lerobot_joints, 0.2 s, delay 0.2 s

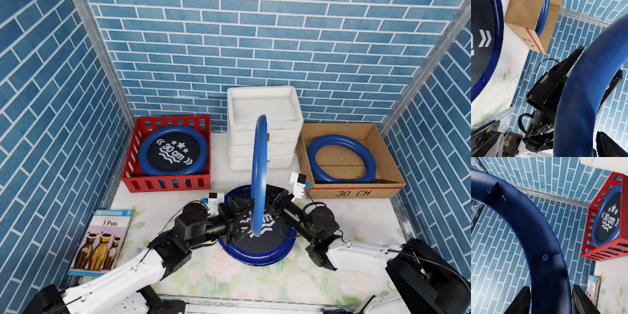R joints 41 89 31 68 -10 79, 305 3 256, 61 78 16, 26 -1 -96, 36. L joints -40 59 28 20 21 -101, 227 30 237, 45 -87 -19, 31 -5 95, 79. Camera -76 72 885, 62 1 -79, 5 -100 3
{"right_j1.pos": 41.2, "right_j2.pos": 89.2, "right_j3.pos": 30.8, "right_j4.pos": 68.2, "right_j5.pos": -10.3, "right_j6.pos": 79.3, "right_grip.pos": 40, "left_j1.pos": -39.6, "left_j2.pos": 59.2, "left_j3.pos": 28.0, "left_j4.pos": 19.8, "left_j5.pos": 21.2, "left_j6.pos": -100.9, "left_grip.pos": 90}

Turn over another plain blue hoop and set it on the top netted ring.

{"right_j1.pos": 41.2, "right_j2.pos": 89.2, "right_j3.pos": 30.7, "right_j4.pos": 68.0, "right_j5.pos": -10.4, "right_j6.pos": 79.3, "right_grip.pos": 27, "left_j1.pos": -40.9, "left_j2.pos": 60.1, "left_j3.pos": 29.7, "left_j4.pos": 22.2, "left_j5.pos": 19.6, "left_j6.pos": -102.2, "left_grip.pos": 73}
